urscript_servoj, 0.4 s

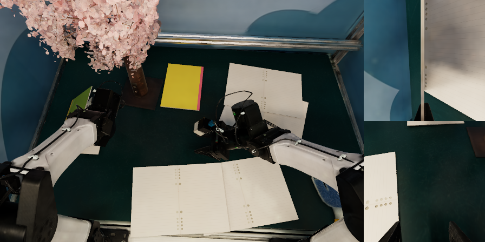R joints 31 101 54 -2 -41 -36, 292 6 81, 8 82 -57, 99 -11 -2, 55. L joints -6 91 53 -39 -46 8, 309 397 97, 25 71 -66, -3 -67 -74, 2. Camera 5 54 781, 46 2 -89, 5 -100 1
servoj([0.5491, 1.7706, 0.9372, -0.0315, -0.7104, -0.6218]) # right
rq_move(102) # right
servoj([-0.1004, 1.5803, 0.9301, -0.6738, -0.8091, 0.1329]) # left
rq_move(250) # left

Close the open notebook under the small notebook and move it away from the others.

rq_move(101) # right
servoj([-0.1030, 1.5806, 0.9380, -0.6770, -0.8145, 0.1294]) # left
rq_move(255) # left
